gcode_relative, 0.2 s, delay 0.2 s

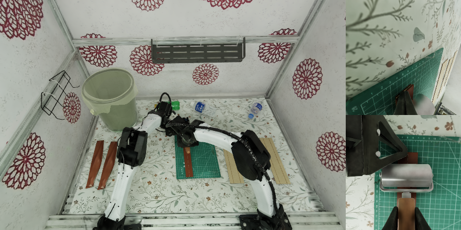R 387 -24 55, 37 -1 -93, 0 -100 1, 23. L 478 -13 20, 1 -71 -71, -3 -71 71, 0. Camera -104 68 878, 64 -3 -77, -7 -100 -2

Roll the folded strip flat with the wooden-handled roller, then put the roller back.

T1 G91 G1 X-19.8 Y-9.5 Z17.8 A0.8 B-0.4 C1.9 S0.0
T2 G91 G1 X4.7 Y-1.1 Z27.5 A0.1 B0.2 C0.0 S0.0
